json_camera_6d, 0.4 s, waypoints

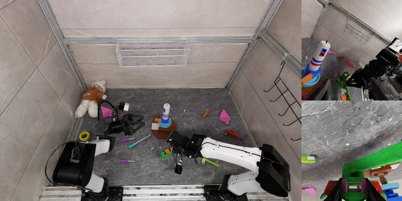R 163 264 826, 0 28 96, -95 -30 8, 34. L -46 102 744, 98 -22 2, 9 31 -95, 64. Camera 897, 0 -64 -77
{"right": {"position": [0.163, 0.264, 0.826], "rotation": [-0.310, 0.912, -0.268, -0.951, -0.299, 0.083], "gripper": 0.034}, "left": {"position": [-0.046, 0.102, 0.744], "rotation": [-0.203, -0.926, -0.318, 0.088, 0.307, -0.948], "gripper": 0.064}}

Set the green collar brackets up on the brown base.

{"right": {"position": [0.175, 0.273, 0.845], "rotation": [-0.240, 0.956, -0.170, -0.965, -0.216, 0.150], "gripper": 0.010}, "left": {"position": [-0.046, 0.102, 0.744], "rotation": [-0.203, -0.926, -0.319, 0.088, 0.307, -0.948], "gripper": 0.065}}
